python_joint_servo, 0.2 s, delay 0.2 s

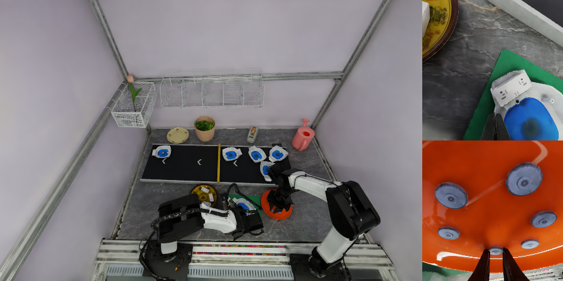R joints 25 103 57 -55 -14 54, 211 -163 19, -25 15 -96, -51 -86 0, 14. L joints -73 102 51 -27 -40 -98, 192 34 26, 63 5 -77, 39 -88 27, 3. Camera -100 89 894, 64 8 -76, 9 -100 -3
right.servo_j([0.437, 1.793, 1.003, -0.961, -0.240, 0.937])
right.gripper.move(0.014)
left.servo_j([-1.272, 1.787, 0.882, -0.466, -0.691, -1.714])
left.gripper.move(0.003)

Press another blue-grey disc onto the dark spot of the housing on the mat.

right.servo_j([0.442, 1.745, 1.079, -1.096, -0.237, 0.937])
right.gripper.move(0.010)
left.servo_j([-1.273, 1.790, 0.890, -0.471, -0.692, -1.715])
left.gripper.move(0.000)
